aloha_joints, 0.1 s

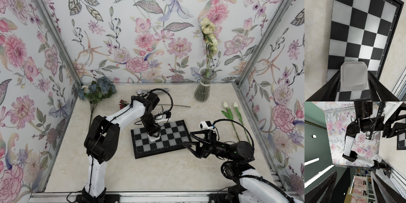R joints 19 50 11 56 -56 111, 182 -95 261, 25 95 17, -5 19 -98, 77. L joints -32 118 94 -60 17 33, 324 41 72, -8 -29 -95, -91 -37 19, 59. Camera -123 48 880, 63 1 -78, 0 -100 -1
[-0.567, 2.059, 1.646, -1.051, 0.301, 0.570, 0.62, 0.330, 0.876, 0.198, 0.979, -0.973, 1.929, 0.81]

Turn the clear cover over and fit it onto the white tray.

[-0.570, 1.998, 1.576, -1.033, 0.308, 0.550, 0.58, 0.330, 0.876, 0.199, 0.979, -0.973, 1.929, 0.83]
